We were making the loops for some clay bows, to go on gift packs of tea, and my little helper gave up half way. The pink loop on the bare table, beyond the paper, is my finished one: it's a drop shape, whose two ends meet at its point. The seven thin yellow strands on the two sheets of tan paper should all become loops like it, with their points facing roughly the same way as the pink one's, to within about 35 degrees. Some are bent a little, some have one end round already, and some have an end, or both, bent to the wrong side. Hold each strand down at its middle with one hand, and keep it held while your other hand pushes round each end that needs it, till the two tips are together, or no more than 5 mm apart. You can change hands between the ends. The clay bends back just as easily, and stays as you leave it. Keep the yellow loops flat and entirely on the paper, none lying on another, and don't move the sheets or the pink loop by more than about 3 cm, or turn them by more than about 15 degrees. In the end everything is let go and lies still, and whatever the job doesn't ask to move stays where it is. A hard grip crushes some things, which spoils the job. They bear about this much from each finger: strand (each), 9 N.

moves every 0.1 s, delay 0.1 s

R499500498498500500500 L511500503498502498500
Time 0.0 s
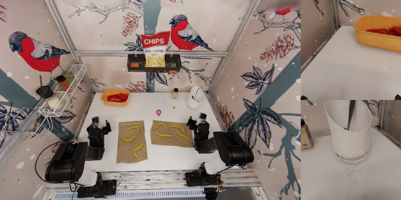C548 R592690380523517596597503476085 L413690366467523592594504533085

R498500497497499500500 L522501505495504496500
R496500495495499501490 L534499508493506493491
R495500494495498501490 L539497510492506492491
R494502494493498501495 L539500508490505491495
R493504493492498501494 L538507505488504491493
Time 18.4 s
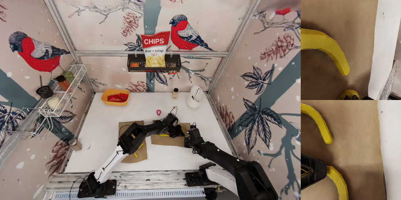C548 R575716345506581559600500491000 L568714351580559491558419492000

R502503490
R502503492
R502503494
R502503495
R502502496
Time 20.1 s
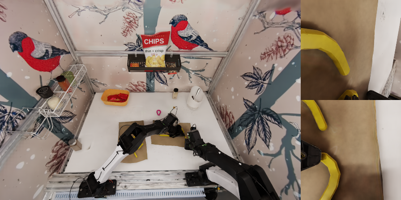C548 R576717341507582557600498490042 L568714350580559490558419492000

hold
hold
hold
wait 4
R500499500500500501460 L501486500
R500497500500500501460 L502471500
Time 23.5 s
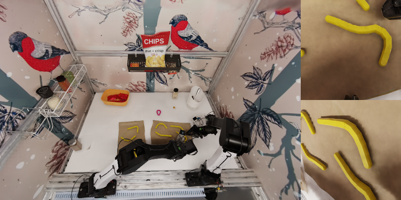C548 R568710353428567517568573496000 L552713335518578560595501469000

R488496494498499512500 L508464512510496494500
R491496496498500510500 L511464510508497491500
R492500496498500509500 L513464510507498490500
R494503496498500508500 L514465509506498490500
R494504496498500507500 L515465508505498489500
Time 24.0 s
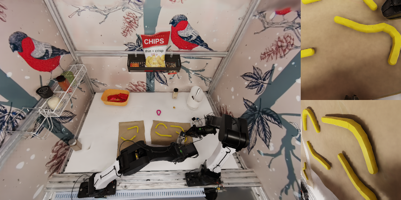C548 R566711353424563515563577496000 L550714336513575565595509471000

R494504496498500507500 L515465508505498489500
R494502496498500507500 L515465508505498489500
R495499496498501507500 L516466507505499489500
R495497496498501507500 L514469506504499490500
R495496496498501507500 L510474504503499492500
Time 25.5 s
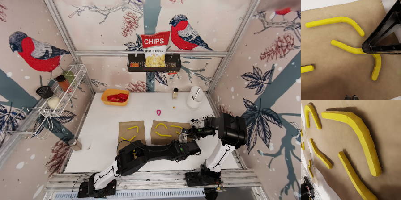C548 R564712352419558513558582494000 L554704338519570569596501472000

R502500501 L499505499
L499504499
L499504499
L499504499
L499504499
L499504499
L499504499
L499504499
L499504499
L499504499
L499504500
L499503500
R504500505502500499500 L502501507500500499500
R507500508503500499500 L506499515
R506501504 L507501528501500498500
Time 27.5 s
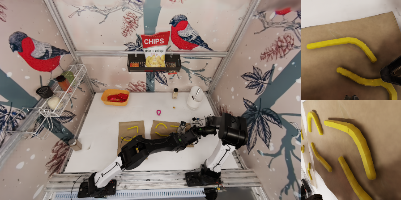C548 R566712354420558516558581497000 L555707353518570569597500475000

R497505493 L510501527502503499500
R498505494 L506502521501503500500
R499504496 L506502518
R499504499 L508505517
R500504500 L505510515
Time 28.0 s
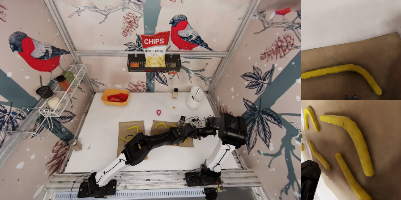C548 R566713353420558514558581495000 L558708364520569569597498474000

R500505501 L499514509500501503500
R500506501 L498513505500501503500
R500506502 L501507503
R501506502 L502501503
R501505503 L502501503
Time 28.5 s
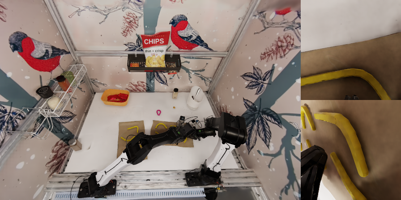C548 R565715352420558514558581494000 L557712366518571568597500474000

R501503503 L502501503
R501503503 L502503503
R501503503 L502507503
R501503503 L502508503
R501503503 L502509503
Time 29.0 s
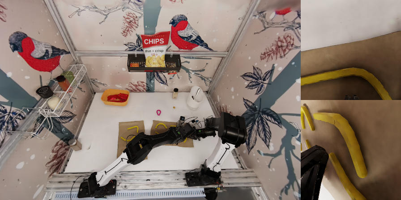C548 R565715352420558514558582494000 L557713365518571568596501474000

R502503503 L502509503
R502503502 L502508503
R502503502 L501508503
R502503501 L501507502
R502503501 L500506502
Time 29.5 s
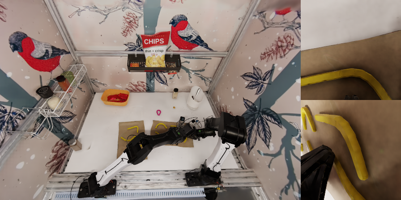C548 R565715352419557514557582494000 L558714366519570568596500473000

R502502501 L500505502
R501502500 L500505502
R501502500 L500505502
R501502500 L500504502
R501502499 L499503501
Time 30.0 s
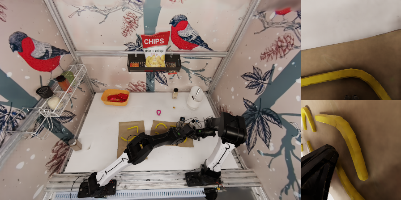C548 R565715352419557515557582494000 L558715366519570569596501473000

R501502500
R501502500
L500498501
L500498500
L500498500
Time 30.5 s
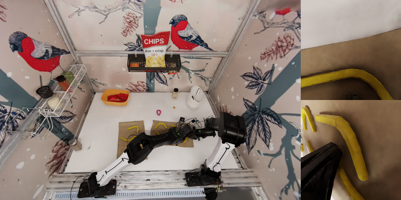C548 R565715352419557515557582494000 L558716366519570569596501473000

L500498500
L500498500
L500498500
L500498500
hold
L500498500
L500498500
L500498500
L500498500
L500497501
L500497501
L500497501
L498498498
L495498495
L495498495
L495498495
L496498496
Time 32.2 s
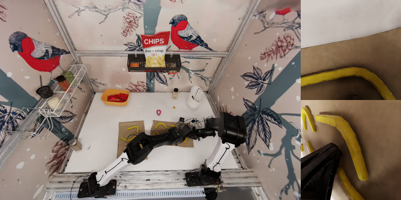C548 R565715352419557515557582494000 L557716366519570569596500473000

L496498496
L496498496
L496498496
L497498496
L498498497
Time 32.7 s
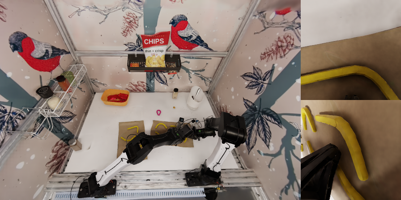C548 R565715352419557515557582494000 L557716366519570569596501473000

L495500493
L491501489
L490501485
L494501483
L499501481
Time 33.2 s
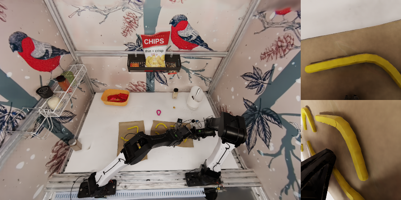C548 R565715352419557515557582494000 L552716363517571569596502473000

L501501480
L504501479
L506501478
L508501480
L508501481
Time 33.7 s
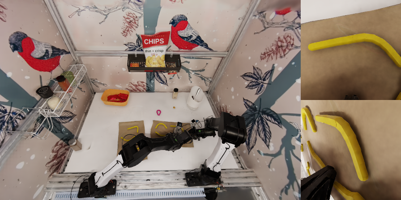C548 R565715352419557515557582494000 L551716356517570570596503474000

L508501483499501498514
L506501484499501498509
L505500486499501498518
L504500489499501499510
L504500491499501499519
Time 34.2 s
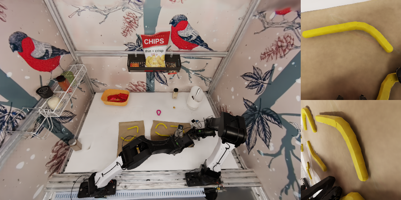C548 R565715353419557515557582494000 L552716352517569570597502474017

L504500490499501499513
L503500488499501498506
L502500486
L502499486
L503499488
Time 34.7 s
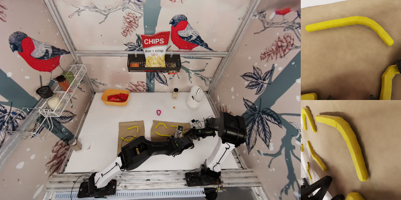C548 R565715353419557515557582495000 L551716349517570570597503474033

L504499492
L505499494
L505499496
L505499496
L505499496
L505499496
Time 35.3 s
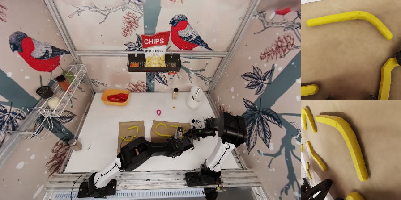C548 R565715353419557515557582495000 L551716348517570570597502474033

L505499496
L505499496
L505499497
L503499499
L502499500
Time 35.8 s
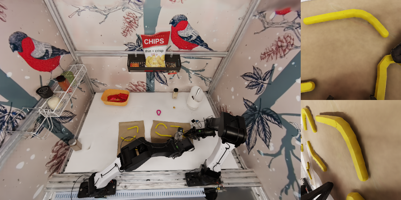C548 R565715353419557515557582495000 L551716347518570569596502474033

L502499501
L502499501
L502499501
L502499501
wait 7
L500499501500500500540
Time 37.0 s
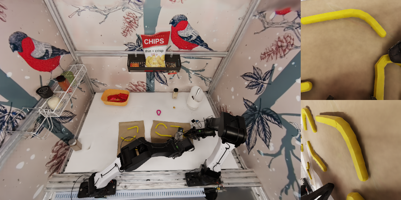C548 R565715353419557515557582495000 L552716346519570569596501473033

L500499501500500500540
L499499501500500501527
L498500501500499501507
L498500501
L498500501
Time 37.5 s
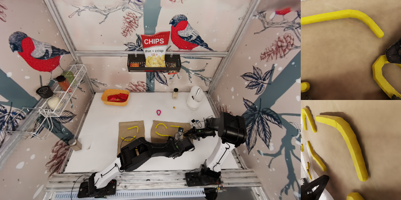C548 R565715353419557515557582495000 L553716346520570569596500473078

hold
hold
hold
hold
hold
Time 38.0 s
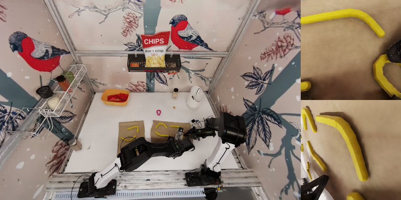C548 R565715353419557515557582495000 L552716346519570568596500473078

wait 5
R500486499 L500499500501500501460
R499471499 L500497501501500501460
R499465501 L499496501500500501460
R498454501 L498480501500500501461
R496448500 L498463500500500501471
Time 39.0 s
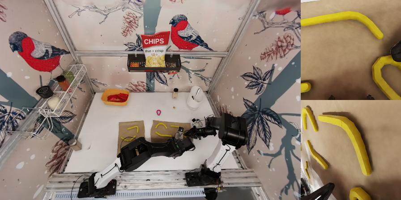C548 R566712353421560515560580496000 L552715346519570569596501473017

R494457497498501504500 L499450499501500500495
R493468496497501504500 L499442500
R493479495497501505500 L497456500
R493482496498501504500 L495476500
R494482498499500504500 L493494498
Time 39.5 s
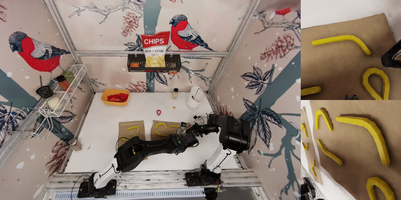C548 R567704353422561515561579496000 L554700347520569569596499473000

R494482498499500504500 L494500498499501503500
R494484508501501503500 L495497506500499502500
R493487518503501503500 L494494513500498501500
R490496530502502503500 L494494524500496500500
R489503538502503503500 L492496536500493500500
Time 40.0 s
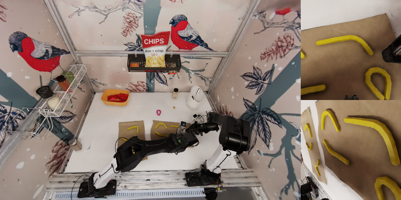C548 R565701355422560515560580496000 L553698348518570569597500474000

R488511542500504503500 L490502543500492501500
R489514541500504503500 L489513540499492503500
R493510533500504503500 L490522525497495506500
R495513527501504503500 L493526517497497505500
R496516521501503503500 L497524512498498504500
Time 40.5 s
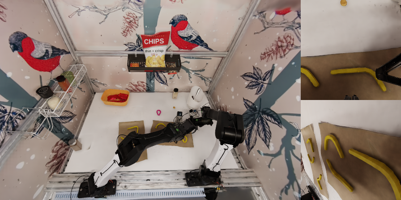C548 R561703368422560517560580495000 L550694363513568572599497484000

R496519518501502502500 L499522512499498502500
R496515515 L500520510
R497512511501501502500 L498522507
R498510507 L498522505
R499512504 L499524503499500502500
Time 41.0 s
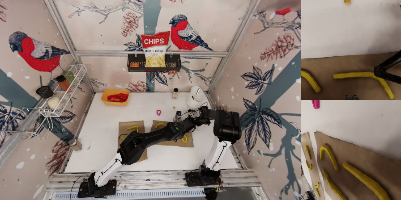C548 R560708372422560518560580493000 L549697365511569572599498486000

R498513502 L498527502499500503500
R498514500 L497530501498500504500
R497515498498500503500 L496532501498500504500
R497515497498500503500 L496531501498500504500
R497513497498500503500 L496528501498500503500
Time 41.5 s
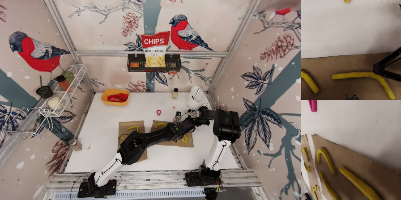C548 R560710373422560519560580494000 L549698365511569572599498486000

R497510497498500503500 L497524502
R497508497499500503500 L497522502
R497508497498500503500 L498521502
R498507497 L498521502
R499504499 L498519501
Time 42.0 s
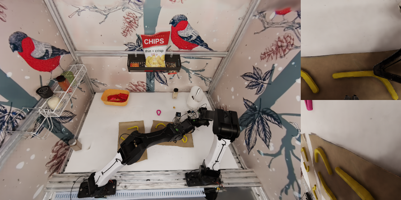C548 R560712372421559518559581493000 L549701365511569572599499486000

L498514500
L499506500
hold
L502498500
L501498499
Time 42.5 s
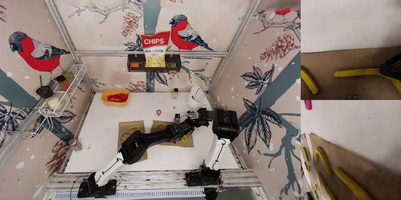C548 R560713372420558517558581492000 L548705366509570571599501487000

L501498499
L501498499
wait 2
L500498500
L500498500
L500498500
L500498500
hold
L500498500
hold
L500498500
L500498500
hold
R499503500 L501497508501500499500
R498504501 L502496515
R498506501 L500500528
R498506502 L497507535
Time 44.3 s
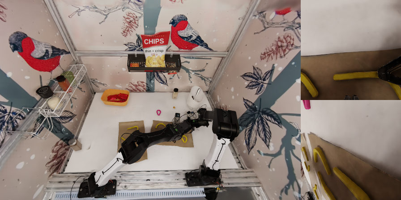C548 R559713372420558517558581492000 L549703368511569571599499486000

R498504503 L495517527
R498504503 L496521520499500502500
R498504503 L501517516
R498504503 L505515513
R498503502 L507516511
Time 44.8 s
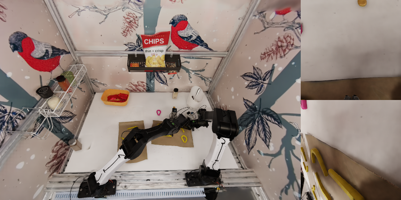C548 R559715372420558517557581492000 L545706378508570571599500488000

R499503502 L506515507
R499503502 L502515505
R499503502 L500514502500501500500
R499503502 L501512501
R499503502 L500511500
